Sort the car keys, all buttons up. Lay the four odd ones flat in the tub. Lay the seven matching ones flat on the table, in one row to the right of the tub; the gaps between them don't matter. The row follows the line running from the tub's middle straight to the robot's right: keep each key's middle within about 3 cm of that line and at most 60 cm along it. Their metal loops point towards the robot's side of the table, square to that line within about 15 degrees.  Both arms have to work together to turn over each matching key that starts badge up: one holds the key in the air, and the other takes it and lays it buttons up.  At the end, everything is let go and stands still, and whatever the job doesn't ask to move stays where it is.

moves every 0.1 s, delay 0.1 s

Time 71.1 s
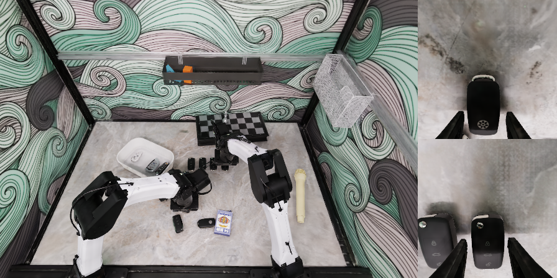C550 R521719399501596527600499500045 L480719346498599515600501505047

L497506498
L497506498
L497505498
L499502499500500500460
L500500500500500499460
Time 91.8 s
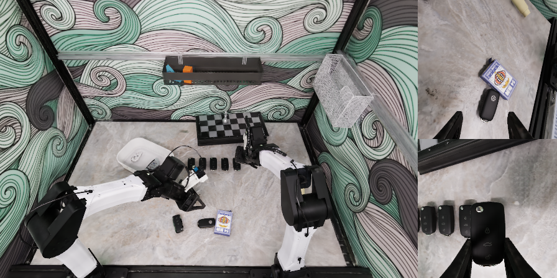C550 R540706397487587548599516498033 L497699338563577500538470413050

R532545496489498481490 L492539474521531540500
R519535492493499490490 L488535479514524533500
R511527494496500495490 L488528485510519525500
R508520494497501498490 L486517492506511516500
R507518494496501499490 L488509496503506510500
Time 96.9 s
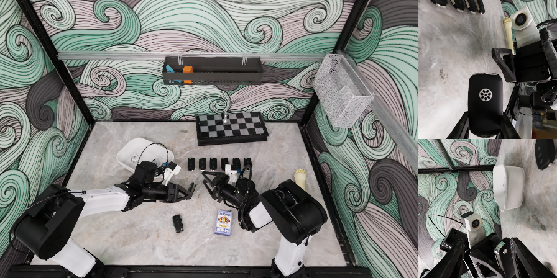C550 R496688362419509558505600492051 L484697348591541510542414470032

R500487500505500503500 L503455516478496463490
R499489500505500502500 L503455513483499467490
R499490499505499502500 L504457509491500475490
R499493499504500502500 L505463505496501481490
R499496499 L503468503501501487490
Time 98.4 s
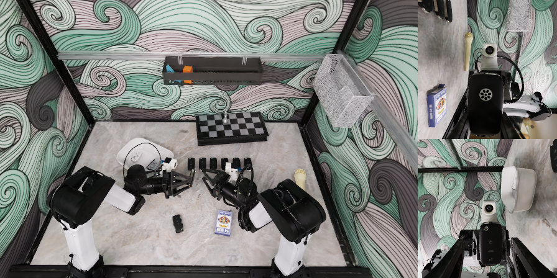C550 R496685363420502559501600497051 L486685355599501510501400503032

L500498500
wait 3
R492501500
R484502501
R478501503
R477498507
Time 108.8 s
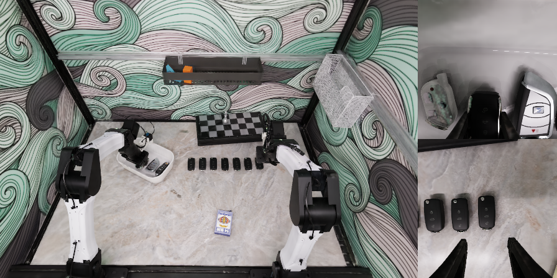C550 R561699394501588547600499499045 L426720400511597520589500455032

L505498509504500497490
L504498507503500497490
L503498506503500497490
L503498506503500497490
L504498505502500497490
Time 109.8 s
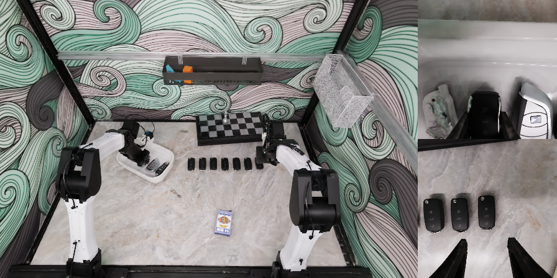C550 R561700394501588547600499499045 L427720402514596524589499454032

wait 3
L500499501500500501514
L500499501500500501511
L499491501500500500509
L498484501
L499470499
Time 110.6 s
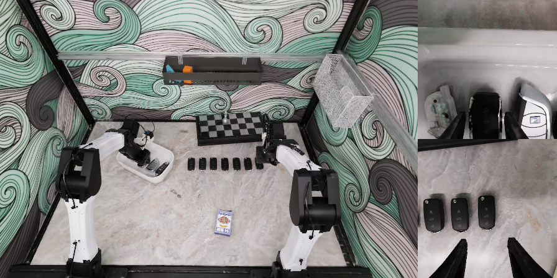C550 R561700394501588547600499499045 L428718403514596525589499454043

L500458497
L500455495
L499455493
L498457484500500500500
L497456477502500500500
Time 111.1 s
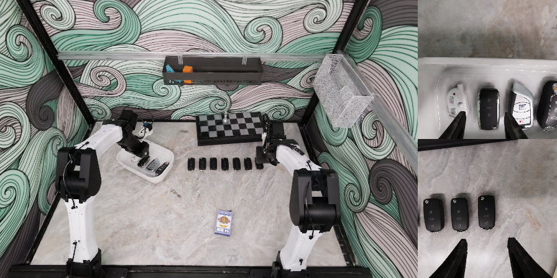C550 R561700394501588547600499499045 L428709405514596525589499454043

L496453469505500500500
L495453462507500500500
L495462466506500500500
L496470476506500499500
L497482488504500500500
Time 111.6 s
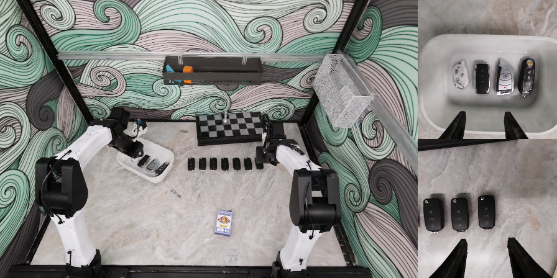C550 R561700394501588547600499499045 L427694394515594530589501454043

L498492492
L498495495
L498495495
L498494496
L498494496
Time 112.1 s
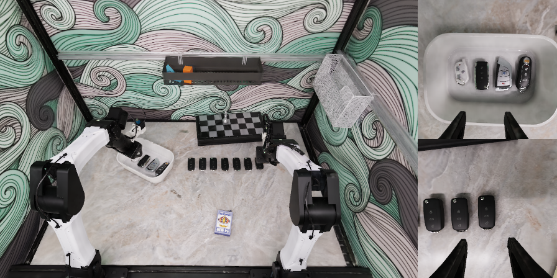C550 R561700394501588547600499499045 L426692392515594531589501454043

L499493497
L499492499
L499495500
hold
hold
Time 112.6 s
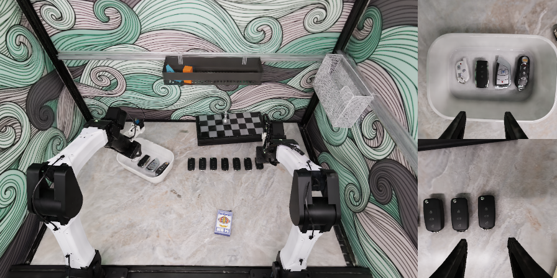C550 R561700394501588547600499499045 L426690392515593533589502454043

hold
hold
hold
hold
hold
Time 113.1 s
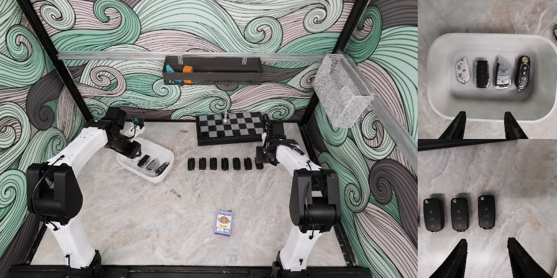C550 R561700394501588547600499499045 L426690392515593533589502454043

hold
hold
hold
hold
hold
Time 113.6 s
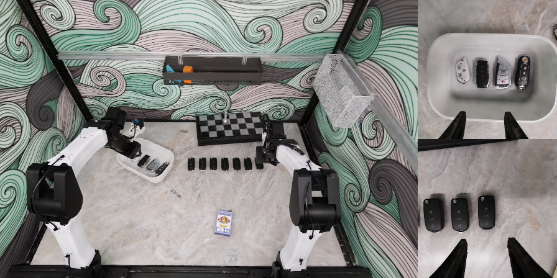C550 R561700394501588547600499499045 L426690392515593533589502454043

hold
hold
hold
hold
hold
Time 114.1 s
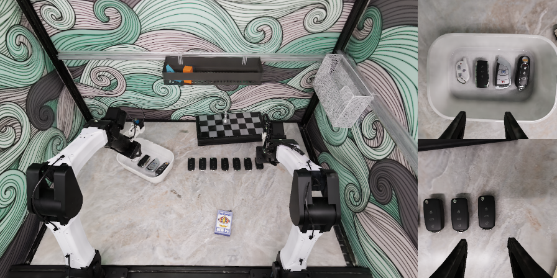C550 R561700394501588547600499499045 L426690392515593533589502454043

done
